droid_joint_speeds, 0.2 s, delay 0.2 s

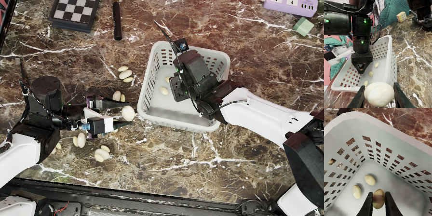R joints 38 99 56 -6 10 14, 361 -58 73, 60 25 -76, 36 -93 -3, 17. L joints -14 76 24 23 64 59, 231 85 148, 13 -97 -22, -86 0 -51, 40. Camera -10 -7 883, 33 0 -94, -1 -100 -1

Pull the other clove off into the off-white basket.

[-0.01, 0.09, -0.04, 0.15, -0.02, 0.00, 1.00, -0.67, -0.10, 0.04, 0.05, -0.83, -0.54, 1.00]
